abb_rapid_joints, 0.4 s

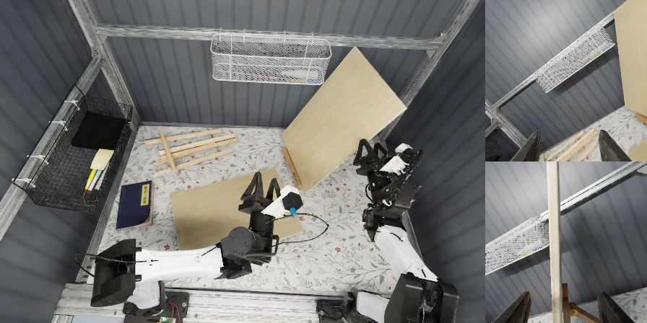R joints -10 73 39 48 -14 31, 414 -331 330, 97 8 21, 17 -87 -47, 60. L joints -75 87 59 56 -68 63, 250 -13 377, 98 -8 17, 4 -81 -59, 46. Camera -91 33 953, 57 2 -82, 5 -100 1
T_ROB_R: MoveAbsJ [-10.1,73.3,38.7,48.3,-13.9,31.0], vmax, fine, tool0;
T_ROB_R: g_MoveTo 59.9;
T_ROB_L: MoveAbsJ [-75.1,86.6,58.7,55.9,-68.3,62.6], vmax, fine, tool0;
T_ROB_L: g_MoveTo 46.0;

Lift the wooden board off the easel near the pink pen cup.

T_ROB_R: MoveAbsJ [-8.8,84.0,50.8,49.3,-15.3,31.6], vmax, fine, tool0;
T_ROB_L: g_MoveTo 46.4;
